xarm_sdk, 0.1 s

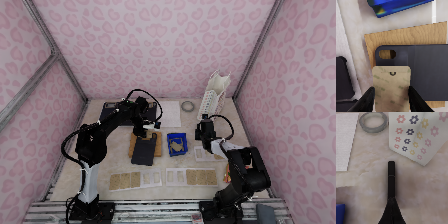R 403 -263 73, 73 -2 -68, -3 -100 -1, 0. L 381 75 95, 0 -23 -97, -99 12 -3, 51. Camera -118 -55 890, 64 0 -77, -1 -100 0
right.set_servo_cartesian([402.6, -262.8, 73.1, -179.6, -47.2, -2.1])
right.set_gripper_position(0)
left.set_servo_cartesian([381.3, 74.7, 94.7, -178.5, -13.4, -97.1])
left.set_gripper_position(462)

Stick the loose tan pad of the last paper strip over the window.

right.set_servo_cartesian([404.6, -262.6, 72.7, -179.1, -47.2, -2.9])
left.set_servo_cartesian([381.5, 73.7, 92.4, -179.0, -14.1, -96.4])
left.set_gripper_position(413)
